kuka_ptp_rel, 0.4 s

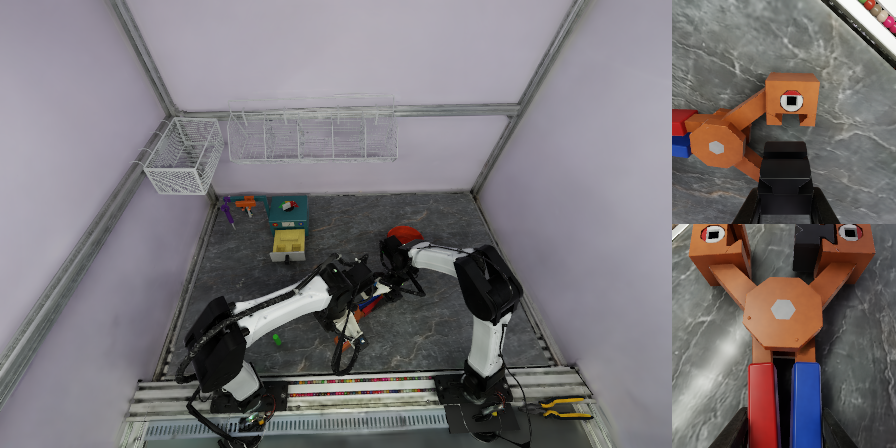R joints 26 113 69 -48 -45 -94, 244 -47 28, -35 61 -71, 87 50 0, 40. L joints -56 91 70 -66 0 88, 163 67 102, 2 -2 -100, -58 81 -3, 29. Camera -106 77 873, 63 -2 -78, -3 -100 0

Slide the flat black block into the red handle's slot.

R: GRIP(0.0)
L: PTP_REL {A1 -0.08, A2 0.36, A3 -1.83, A4 1.97, A5 0.02, A6 -0.07}
L: GRIP(17.7)
